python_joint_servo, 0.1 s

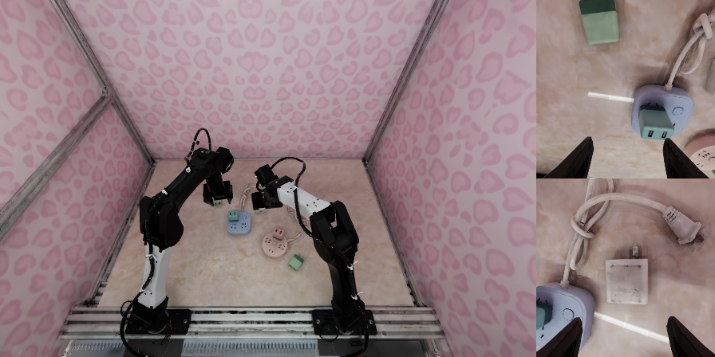R joints 32 119 94 -41 -2 21, 417 -36 81, 33 26 -91, 24 -95 -18, 73. L joints -23 130 126 -88 2 -32, 396 134 124, -4 -1 -100, 17 -99 1, 64. Camera -114 -64 891, 64 1 -77, 0 -100 -1
right.servo_j([0.562, 2.075, 1.646, -0.715, -0.040, 0.360])
right.gripper.move(0.073)
left.servo_j([-0.403, 2.262, 2.207, -1.536, 0.038, -0.561])
left.gripper.move(0.064)

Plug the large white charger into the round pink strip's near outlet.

right.servo_j([0.588, 2.145, 1.753, -0.805, 0.055, 0.331])
left.servo_j([-0.361, 2.284, 2.226, -1.552, 0.036, -0.564])
